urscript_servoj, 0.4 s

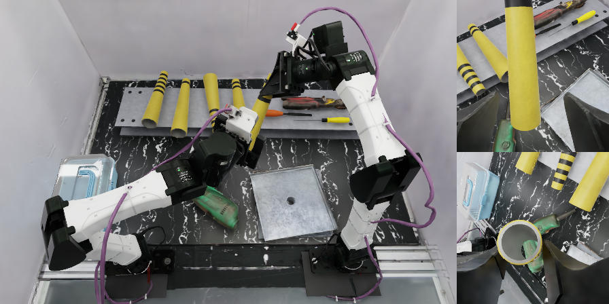R joints 15 106 121 -60 -40 19, 384 -73 332, 35 76 -55, 40 -65 -64, 36. L joints -63 74 66 -9 -31 -5, 252 -8 302, 84 -50 -23, -52 -85 -5, 72. Camera -174 33 940, 51 1 -86, 0 -100 -1
servoj([0.2680, 1.8574, 2.1163, -1.0534, -0.7047, 0.3297]) # right
rq_move(155) # right
servoj([-1.1011, 1.2930, 1.1535, -0.1499, -0.5385, -0.0851]) # left
rq_move(53) # left

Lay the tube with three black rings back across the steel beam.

servoj([0.2560, 1.8572, 2.1340, -1.1116, -0.7603, 0.3480]) # right
rq_move(255) # right
servoj([-1.0833, 1.2988, 1.1534, -0.1110, -0.5382, -0.0806]) # left
rq_move(50) # left
